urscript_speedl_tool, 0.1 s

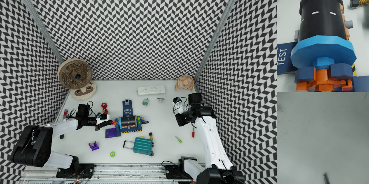R 231 685 360, -18 91 38, 91 0 42, 0. L -187 767 377, 87 47 18, 10 19 -98, 11. Camera 871, -1 77 64, 100 1 0

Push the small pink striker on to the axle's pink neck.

speedl(in_tool([0.000, 0.000, 0.000, 0.00, 0.00, 0.00]), a=5) # right
rq_move(255) # right
speedl(in_tool([-0.002, -0.010, -0.002, -0.13, 0.09, -0.29]), a=5) # left
rq_move(255) # left
